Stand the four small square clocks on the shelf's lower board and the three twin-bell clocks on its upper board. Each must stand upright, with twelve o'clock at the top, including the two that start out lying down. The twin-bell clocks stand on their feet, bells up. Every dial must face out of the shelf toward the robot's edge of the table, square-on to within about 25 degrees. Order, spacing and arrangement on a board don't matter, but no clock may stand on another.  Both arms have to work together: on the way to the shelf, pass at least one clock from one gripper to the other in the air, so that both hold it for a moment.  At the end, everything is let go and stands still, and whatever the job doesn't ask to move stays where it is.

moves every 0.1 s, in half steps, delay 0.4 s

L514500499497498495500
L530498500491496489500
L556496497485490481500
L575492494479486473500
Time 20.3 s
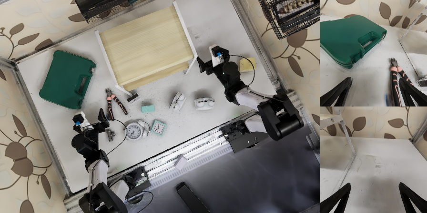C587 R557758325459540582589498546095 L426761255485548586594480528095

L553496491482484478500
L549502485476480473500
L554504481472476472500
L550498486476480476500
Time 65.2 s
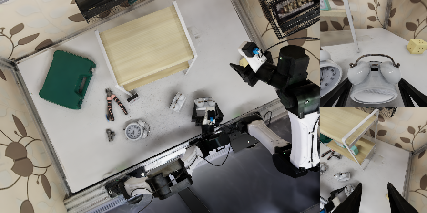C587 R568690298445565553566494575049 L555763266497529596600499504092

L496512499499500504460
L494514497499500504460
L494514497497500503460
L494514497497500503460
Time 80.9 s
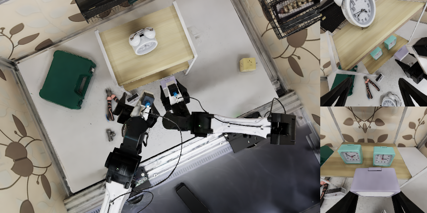C587 R512728283466538586593497537060 L483698264503563578589533469094

R499494507 L498606463471538514500
R502496507 L501606463471540514500
R503498505 L502600464474538514500
R503498505 L506602463474540514500
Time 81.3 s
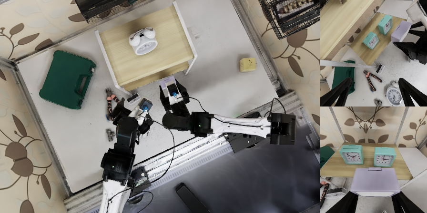C587 R511727283465537586592498538060 L479711259507572569581537454094

R505498507 L510602458474542514500
R505498507 L511588464477536511500
R505498507 L519588458477538514500
R503498505 L526592456475540516500
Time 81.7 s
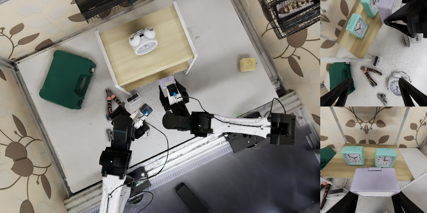C587 R511727283465537586592498538060 L477724254510580559569537438094

R504498504 L526580459477534511500
R504500504 L533582454475538513500
R504500504 L538586451474540517500
R504500504 L533580454474532514500
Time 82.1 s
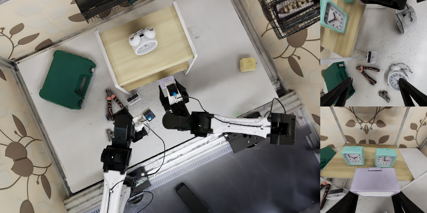C587 R511727283465536586592498538060 L477735250511585551555537425094

R506500505 L529580453473532516500
R506500505 L522574455474530517500
R506500505 L521576452473528518500
R506502505 L519576452473526518500
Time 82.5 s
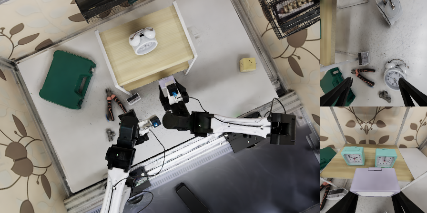C587 R511727283465536586592499538060 L482742245514589543538536415094

R507502504 L509570457474520517500
R506502503 L503564457475518516500
R506502503 L502558462475514513500
R506502503 L498554463477508511500
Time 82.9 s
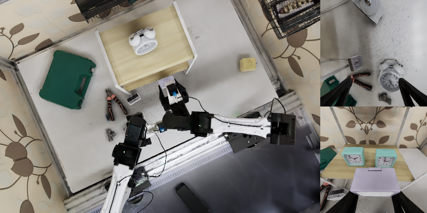C587 R510726283465536586592499538060 L486748242512592537523534409094

R506502503 L491554465476504508500
R507502504 L487552464475500507500
R506502503 L487552464475500507500
R506504503 L488550465476498506500
